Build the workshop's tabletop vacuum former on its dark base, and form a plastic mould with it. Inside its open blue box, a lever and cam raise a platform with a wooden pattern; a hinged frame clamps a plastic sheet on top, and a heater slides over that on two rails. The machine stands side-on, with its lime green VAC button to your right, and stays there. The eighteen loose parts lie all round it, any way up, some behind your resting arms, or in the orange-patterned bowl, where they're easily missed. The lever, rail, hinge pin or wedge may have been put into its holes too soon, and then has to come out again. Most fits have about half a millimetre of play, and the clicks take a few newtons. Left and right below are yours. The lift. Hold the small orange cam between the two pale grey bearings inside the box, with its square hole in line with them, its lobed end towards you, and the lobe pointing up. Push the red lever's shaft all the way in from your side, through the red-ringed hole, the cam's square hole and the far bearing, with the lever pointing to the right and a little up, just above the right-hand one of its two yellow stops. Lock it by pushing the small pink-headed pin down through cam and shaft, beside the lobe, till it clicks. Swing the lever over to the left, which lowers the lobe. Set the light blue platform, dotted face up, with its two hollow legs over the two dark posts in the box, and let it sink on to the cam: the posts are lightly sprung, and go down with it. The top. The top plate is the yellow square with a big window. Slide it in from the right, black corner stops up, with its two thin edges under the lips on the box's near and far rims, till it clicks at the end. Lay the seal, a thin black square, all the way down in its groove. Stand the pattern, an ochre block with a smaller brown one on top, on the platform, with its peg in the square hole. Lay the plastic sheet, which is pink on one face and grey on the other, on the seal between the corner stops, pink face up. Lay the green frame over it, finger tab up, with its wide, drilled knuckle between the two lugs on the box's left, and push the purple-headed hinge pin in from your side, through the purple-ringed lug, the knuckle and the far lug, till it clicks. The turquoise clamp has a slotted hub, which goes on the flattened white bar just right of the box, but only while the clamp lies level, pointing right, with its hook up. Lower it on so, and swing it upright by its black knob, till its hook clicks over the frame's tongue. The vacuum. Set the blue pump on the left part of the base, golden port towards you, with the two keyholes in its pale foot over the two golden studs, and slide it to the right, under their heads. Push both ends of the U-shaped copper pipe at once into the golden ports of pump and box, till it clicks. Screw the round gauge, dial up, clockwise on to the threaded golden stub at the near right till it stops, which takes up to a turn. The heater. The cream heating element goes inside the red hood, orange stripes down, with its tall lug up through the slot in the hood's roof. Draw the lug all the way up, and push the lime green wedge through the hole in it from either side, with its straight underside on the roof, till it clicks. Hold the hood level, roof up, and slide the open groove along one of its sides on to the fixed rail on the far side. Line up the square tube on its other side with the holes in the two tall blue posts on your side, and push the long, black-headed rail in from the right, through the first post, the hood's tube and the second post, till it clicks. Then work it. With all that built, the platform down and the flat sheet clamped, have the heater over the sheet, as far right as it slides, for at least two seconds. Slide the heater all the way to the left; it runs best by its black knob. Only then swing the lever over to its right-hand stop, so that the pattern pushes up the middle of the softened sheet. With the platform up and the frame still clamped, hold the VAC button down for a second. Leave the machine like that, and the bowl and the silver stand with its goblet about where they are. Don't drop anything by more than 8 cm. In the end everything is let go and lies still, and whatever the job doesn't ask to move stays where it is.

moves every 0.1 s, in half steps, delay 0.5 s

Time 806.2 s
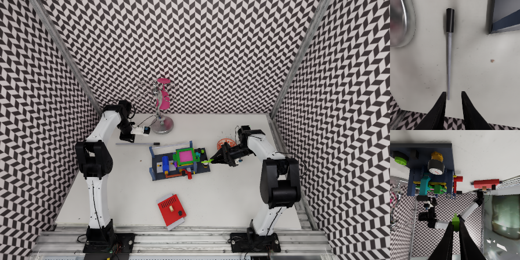C551 R519685354413547487516503401012 L416699396501599510502510401027

L521510518502506488500
L521508513502506488500
L520502509502506488500
L518496510504504489500
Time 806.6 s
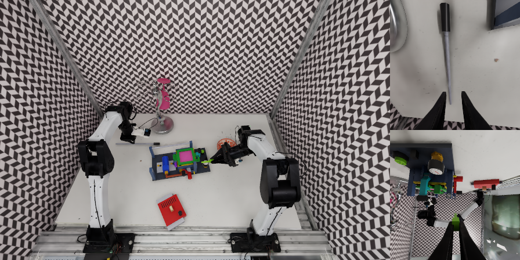C551 R519685354413547487516503401012 L416703397501600509497509400027

L518494508504504489500
L516496508504504489500
L516496508502504488500
L515496505502504488500
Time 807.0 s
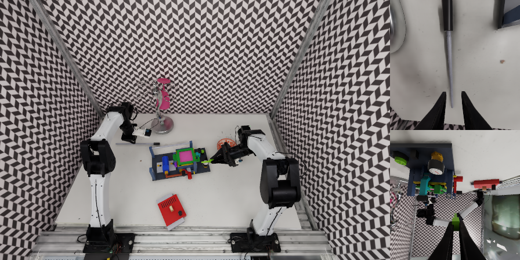C551 R519685354413547487516503401012 L416705399501600508497508400027

L511496504501504492500
L509498499
L504500499
hold
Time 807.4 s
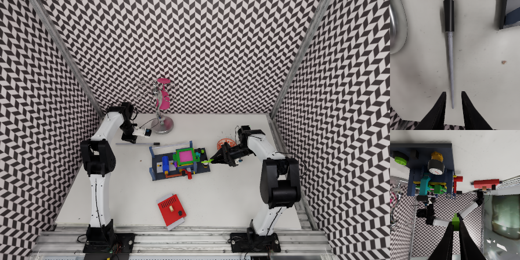C551 R519685354413547487516503401012 L417705399503600509496509400027

L497502497
L498502495
L499500496
hold
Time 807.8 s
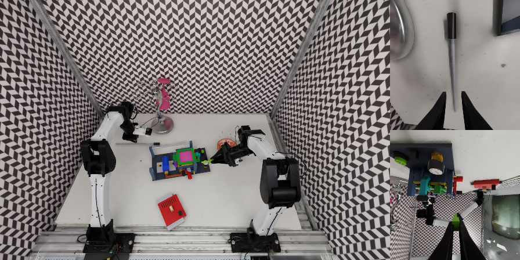C551 R519685354413547487516503401012 L419704400507599510495511401027

hold
hold
hold
hold
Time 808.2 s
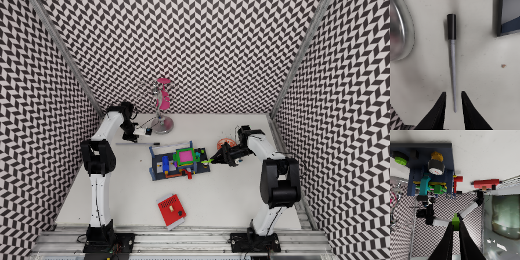C551 R519685354413547487516503401012 L419704400507599510495510401027

L492502499502498501500
L486504497502496501500
L487506495
L484502499502494501500
L485504506506494500500
L488508511508496501500
L492516510506496500500
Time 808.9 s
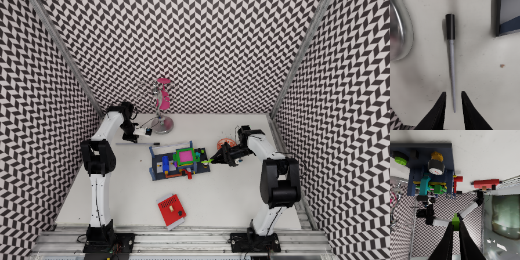C551 R519685354413547487516503401012 L419705400507599509495509401027

L495514515508498501500
L495506515508498501500
L494514511506498500500
L495516509
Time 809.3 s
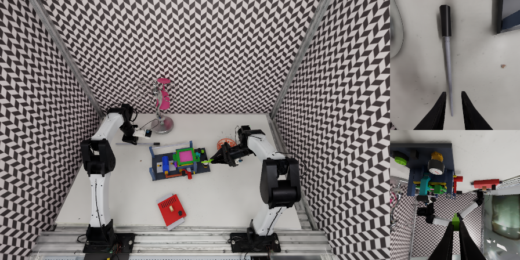C551 R519685354413547487516503401011 L418708398507600507495507400027

L495520509
L495514509
L495518509
L494522504
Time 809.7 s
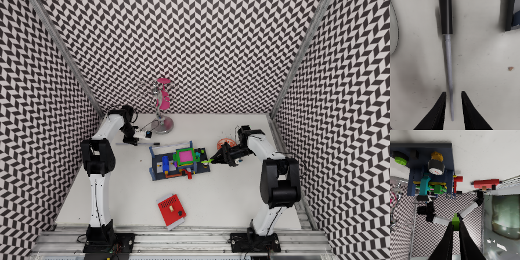C551 R519685354413547487516503401011 L417711400507599508496508400027

L494526504
L493530502
L495526502
L493522502
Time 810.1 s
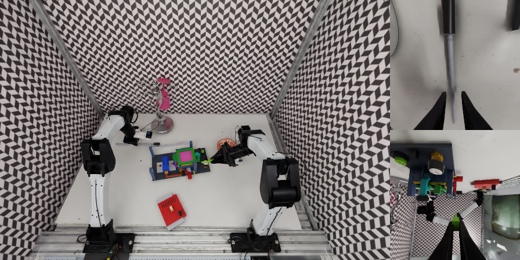C551 R519685354413547487516503401011 L417712400507599510496510401027

L493516502
L494514500
L494514500
L494514500
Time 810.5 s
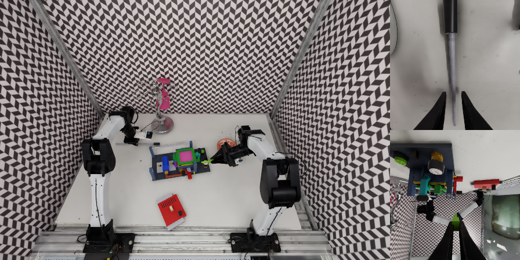C551 R519685354413547487516503401011 L418713401507599510496510401027

L494512500
L497508501
L499504502
hold
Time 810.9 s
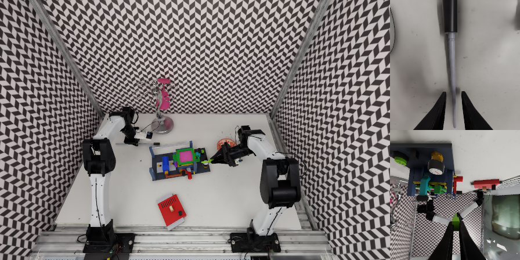C551 R519685354413547487516503401011 L417714401507599510496511401027

hold
hold
hold
L501500498500498500491
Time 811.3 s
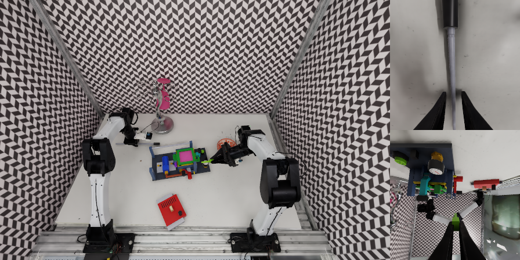C551 R519685354413547487516503401011 L417716401507599510496511401027

L500500500500498500491
L500500500500500500494
hold
hold
hold
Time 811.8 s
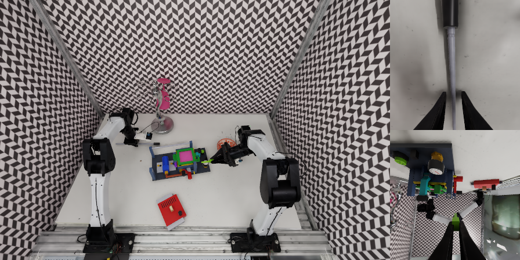C551 R519685354413547487516503401011 L417716401507599510496510401025

L500498500500500500494
L500498500500500500494
hold
hold
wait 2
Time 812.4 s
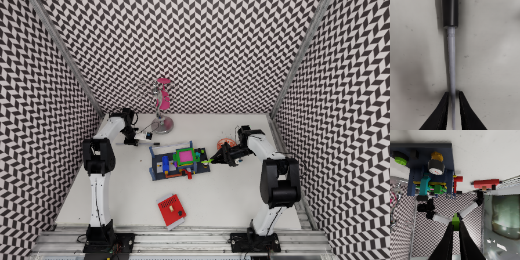C551 R519685354413547487516503401011 L417716401507599510497510401017

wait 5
L500498500500500500488
L500498500500500500488
L500498500500500500493
L500498500500500500494
L500498500500500500494
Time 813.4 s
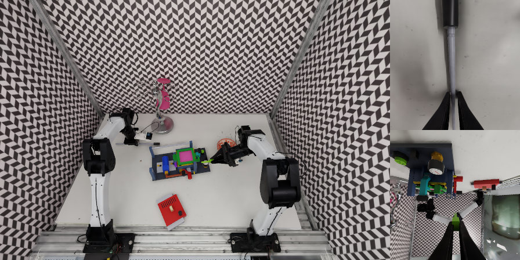C551 R519685354413547487516503401011 L417716401507599510497510401013

L501486496
L501476492
L500464487
L500452487
L501442485
L501430485
L500432494508500501494
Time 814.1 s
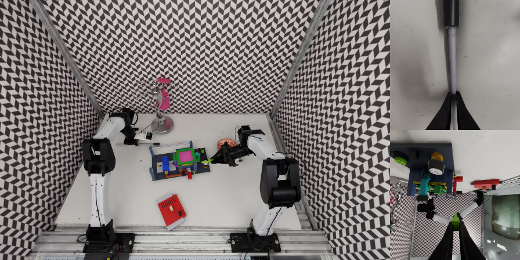C551 R519685354413547487516503401011 L417716401507599509497510401008

L499436502510500501494
L500448506510500501494
L500456506510500501494
L500460506510500501494
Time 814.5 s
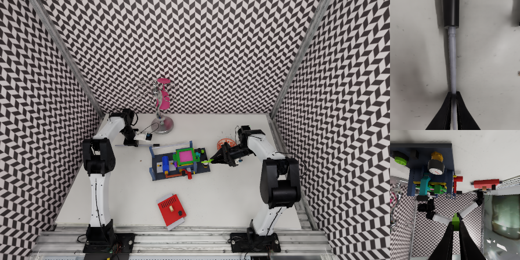C551 R519685354413547487516503401011 L417716398507600506497506400008

L501460504510500501494
L501464504508500501494
L499476502
L500494500
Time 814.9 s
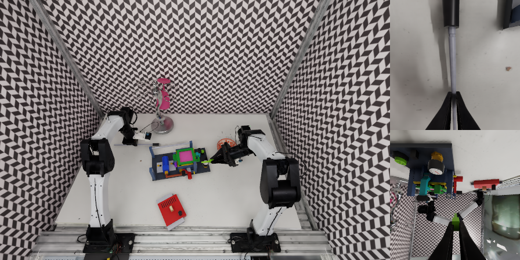C551 R519685354413547487516503401011 L417712397507600506497506400008

L501506498
L500508500
L500508500
L500508500
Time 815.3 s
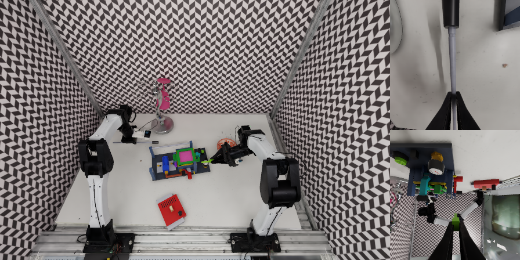C551 R519685354413547487516503401011 L417707398507599510497510401008

L500506500
L500508500
L500506500
L500506500
L500506500
L491490489
L480474478
L469448455497502501493
L459420435497504501493
L467394412
L482382397502508501494
L508404395498510499493
L525430403496510499493
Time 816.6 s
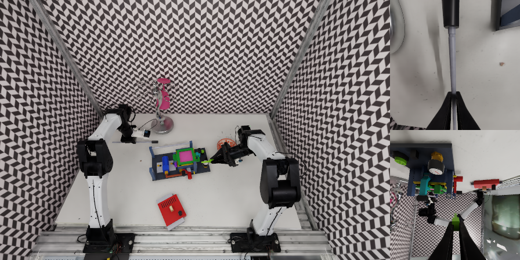C551 R519685354413547487516503401011 L416706397507599509498509400008

L532454412494508498494
L529476434494506500494
L539478435496506499493
L544478433
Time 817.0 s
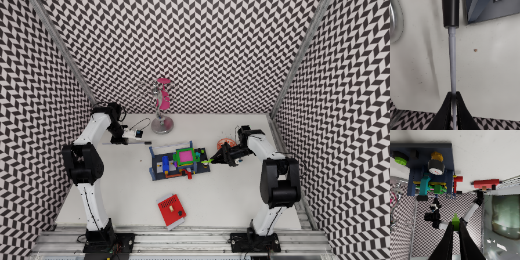C551 R519685354413547487516503401011 L411692385506599509498509400008

L551476420
L538476443
L542482447502500501494
L545494443
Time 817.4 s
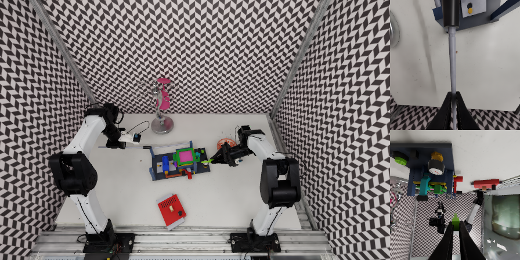C551 R519685354413547487516503401011 L414684373507600507495507400008

L558502429497502501494
L545496448
L545496456
L549504455
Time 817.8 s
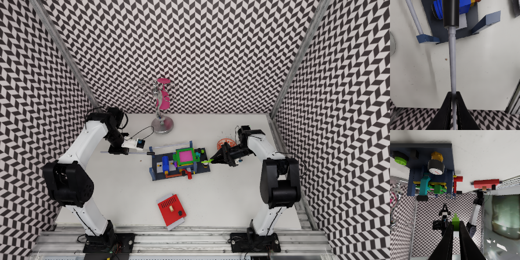C551 R519685354413547487516503401011 L421681363507600507493507400008

L560512442500498500494
L550506458
L548506464
L553512463505496498494
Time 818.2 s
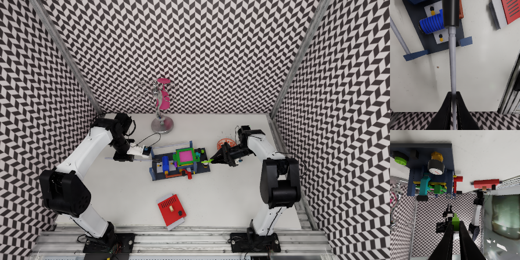C551 R519685354413547487516503401011 L429680354507600504491505401008

L563518452
L552512465
L552512471505496498494
L558514473505494498494
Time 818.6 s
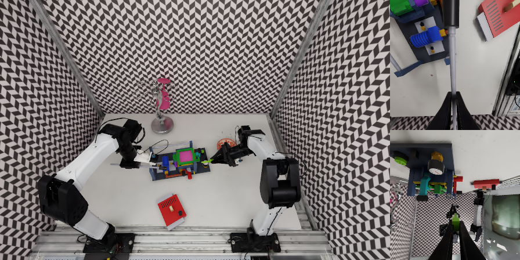C551 R519685354413547487516503401011 L438682346506600503489503401008

L569520464
L557516471
L556520477503496497494
L562522479503494497494
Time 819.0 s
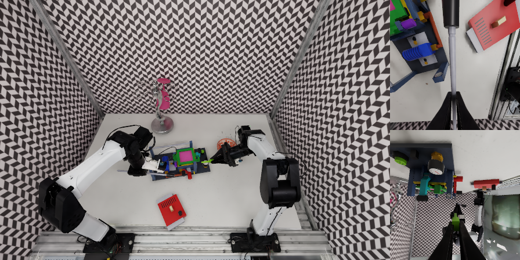C551 R519685354413547487516503401011 L447684339506600502488502401008

L574530475
L560530478
L560530485500496500494
L567528489
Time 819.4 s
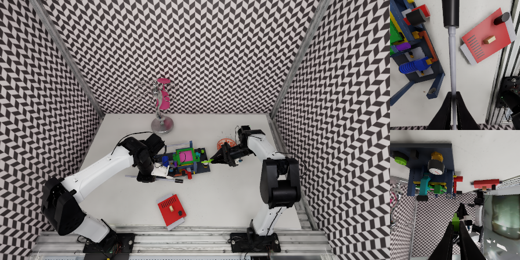C551 R519685354413547487516503401011 L457686333506600502488503401008

L582530488
L572518493504500495494
L574512500504498493494
L579512504504498493494
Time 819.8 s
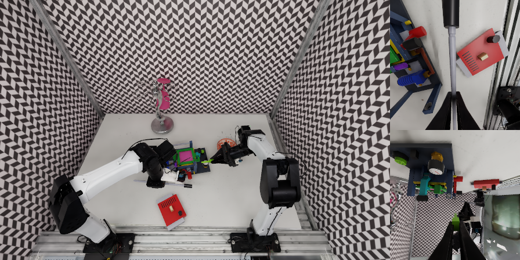C551 R519685354413547487516503401011 L467689328507600502487503401008

L595518501504498495494
L575518496
L572520499
L575520504502498494494
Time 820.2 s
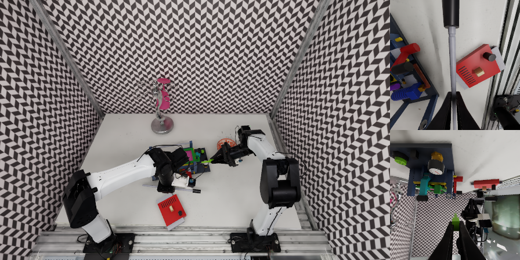C551 R519685354413547487516503401011 L476694325504600500487501401008

L591524506502500494494
L571522503
L569530502
L571536503
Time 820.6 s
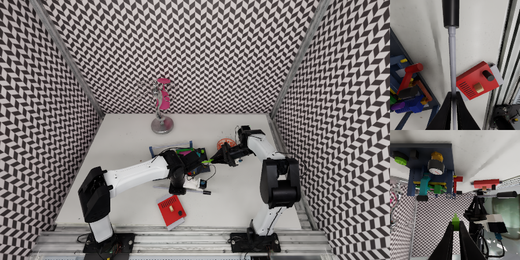C551 R519685354413547487516503401011 L488696324505600500487501401008

L578542506
L571548503499502496494
L558544505
L547536505502502494494
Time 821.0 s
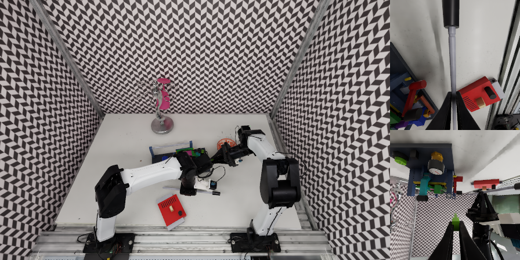C551 R519685354413547487516503401011 L498700324505600500487501401008

L537522504502502494494
L535520502502502494494
L534518501500502494493
L531522502500502494493
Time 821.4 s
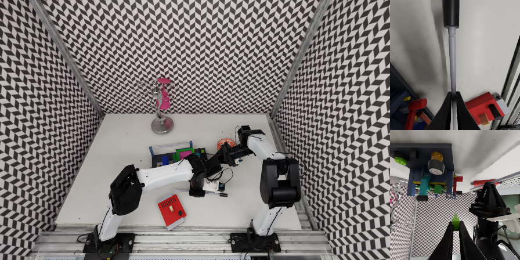C551 R519685354413547487516503401011 L507707325504600500487500401008

L527522501500502494494
L526520498500502494493
L524518498500502494493
L522520497500502494494
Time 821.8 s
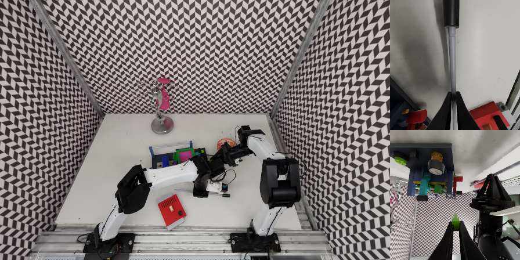C551 R519685354413547487516503401011 L511711326504600500487500401008

L520520496500502494493
L518518496
L515518494
L511518493
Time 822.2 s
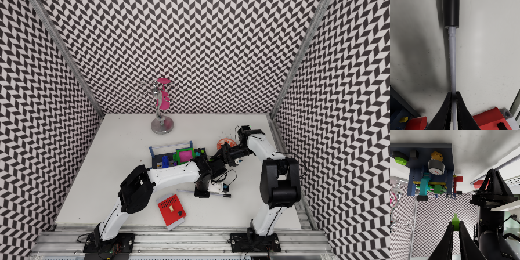C551 R519685354413547487516503401011 L512713326504600500487500401008

L509518492
L508518490
L508518490
L506516489
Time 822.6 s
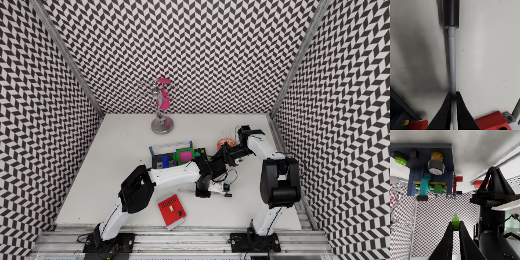C551 R519685354413547487516503401011 L513714327506600500487501401008

L503512492
L501504496
hold
hold
hold
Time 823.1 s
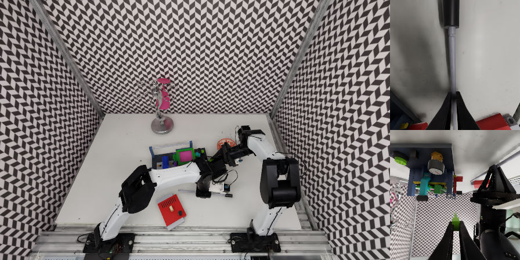C551 R519685354413547487516503401011 L514715327507600500487501401008

L498502499499502502515
L498502499499502502515
L498502499502502501513
hold
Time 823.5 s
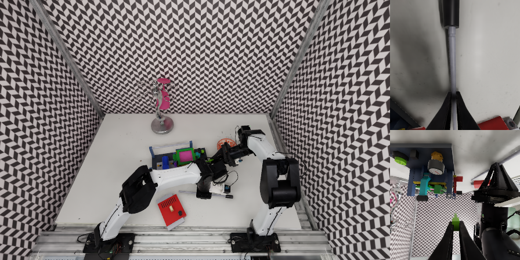C551 R519685354413547487516503401011 L515716326507600500486501401008

hold
hold
L494480504502500501500
L490462505
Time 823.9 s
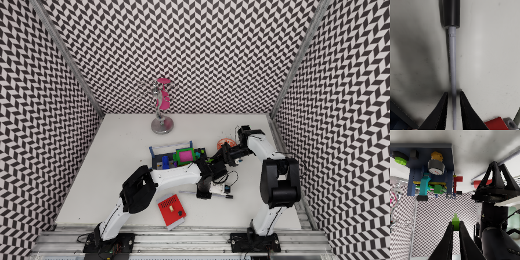C551 R519685354413547487516503401011 L515716326507600499486500401021

L478428497503494497508
L466396488506488494508
L444374479510476484511
L428368469515466475508
L421394466515460474500
L433418475514460471500
L454442486513464473500
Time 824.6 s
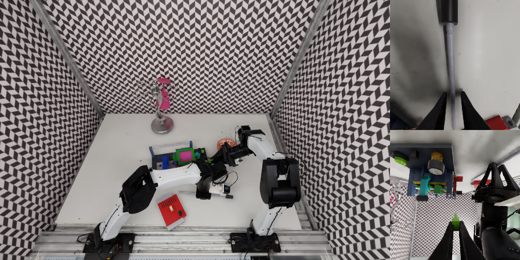C551 R519685354413547487516503401011 L513715325506600499487500401027

L453456488512462472500
L450462487512462470500
L451464488512466472500
L453466488510464470500
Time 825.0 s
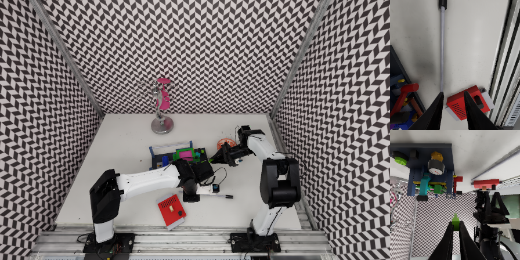C551 R519685354413547487516503401011 L500698317514599503499504400036

L453476488509462467500
L455484491508466471500
L462488493508468471500
L475488500510472472500
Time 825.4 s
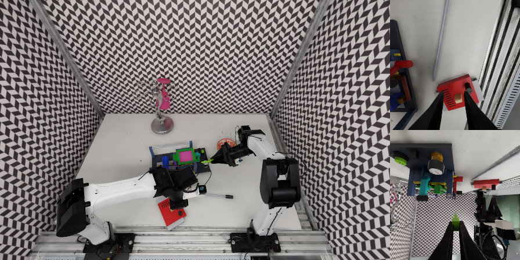C551 R519685354413547487516503401011 L488695312522597509515505401036

L478494501508474475500
L484492505508476477500
L490488509507478479500
L496490511506482481500
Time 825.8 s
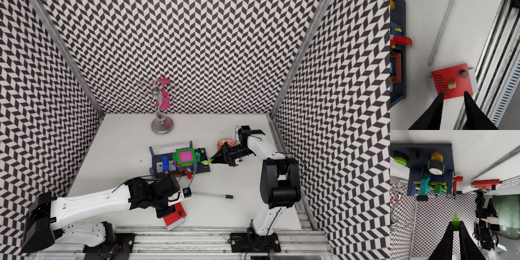C551 R519685354413547487516503401011 L478694307530594514529505404036

L502492513508486484500
L506496515507486486500
L506496515507488486500
L506494515508488484500
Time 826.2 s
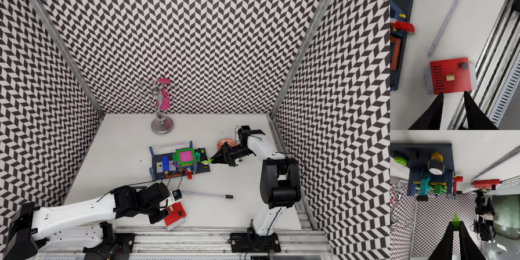C551 R519685354413547487516503401011 L472697304536592518538503408036

L507490515508488484500
L511484518509490486500
L512482519508492488500
L512480519508492490500
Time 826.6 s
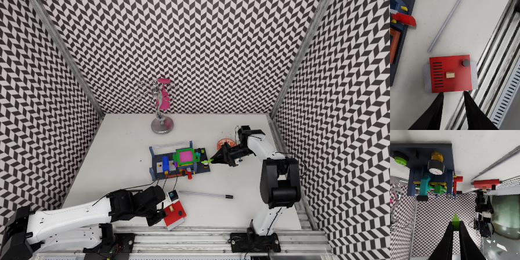C551 R519685354413547487516503401011 L470699303538591519543501409036

L509482516508492490500
L509482516507492492500
L509482516507494492500
L508484513506494494500
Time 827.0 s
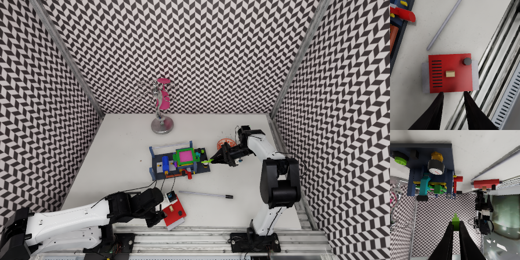C551 R519685354413547487516503401011 L469701303540590520544500410036

L507486511506496494500
L504490508
L502492505
hold
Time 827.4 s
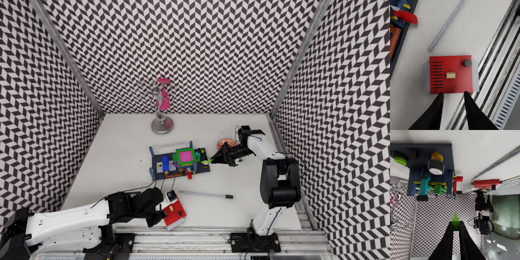C551 R519685354413547487516503401011 L470700303541589521546500411036

hold
hold
L501504503
L502508507
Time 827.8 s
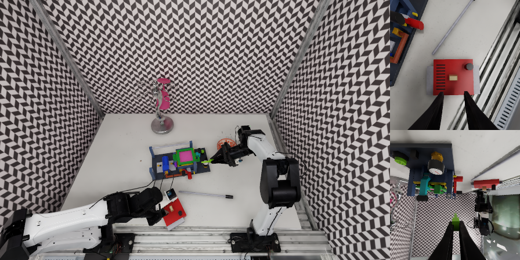C551 R519685354413547487516503401011 L470698305543587525548501412036

L508518509
L512528508
L512538508
L512540508
L509530505
L509526505
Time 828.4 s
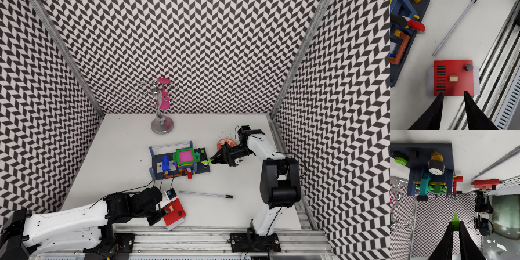C551 R519685354413547487516503401011 L471698305544586525548502412036

L509524505
L507528504
L503524503
L503522503
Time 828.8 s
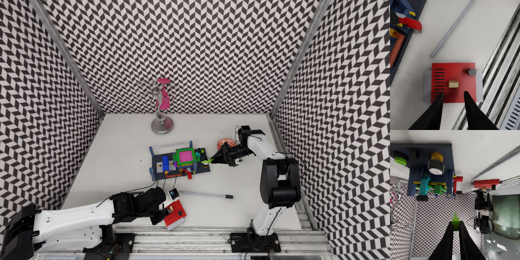C551 R519685354413547487516503401011 L473702306543587525548502412036

L501522503
L501526503
L500526500497504503500
L500522500
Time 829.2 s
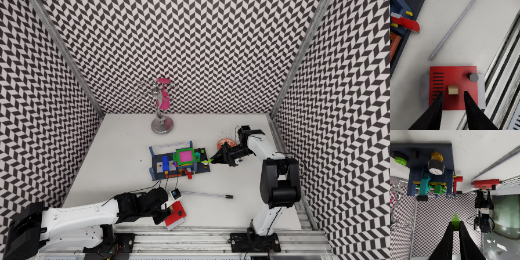C551 R519685354413547487516503401011 L475705307543586525548502412036

L498516499
L495514496
L493514496
L493514496497504503500
